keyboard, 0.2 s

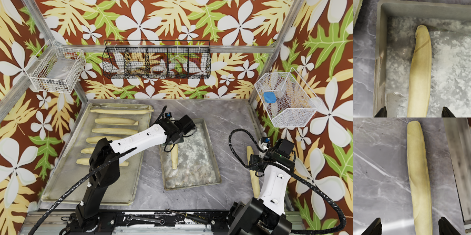R 371 758 337, 10 90 43, 98 -1 -21, 54. L -27 750 473, -8 85 51, 98 -2 19, 55. Camera 881, 0 78 63, 100 0 0

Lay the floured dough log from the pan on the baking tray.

R> d12 s5 i1 x1 L> a1 r1
